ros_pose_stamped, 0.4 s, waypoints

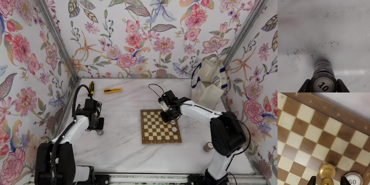R 347 -112 67, 25 14 -96, 46 -89 -1, 36. L 282 299 82, 30 -1 -95, -3 -100 0, 38. Camera -123 54 888, 64 1 -77, 1 -100 0
right_pose: {position: {x: 0.3465, y: -0.1117, z: 0.0672}, orientation: {x: -0.961, y: -0.235, z: -0.138, w: 0.038}}
right_gripper: {position: 0.0359}
left_pose: {position: {x: 0.2818, y: 0.2986, z: 0.0817}, orientation: {x: 0.988, y: -0.013, z: 0.153, w: 0.001}}
left_gripper: {position: 0.0381}

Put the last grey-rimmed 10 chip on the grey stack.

right_pose: {position: {x: 0.3411, y: -0.1151, z: 0.0615}, orientation: {x: -0.963, y: -0.235, z: -0.130, w: 0.035}}
right_gripper: {position: 0.0356}
left_pose: {position: {x: 0.2771, y: 0.2987, z: 0.0710}, orientation: {x: 0.990, y: -0.014, z: 0.141, w: 0.000}}
left_gripper: {position: 0.0280}
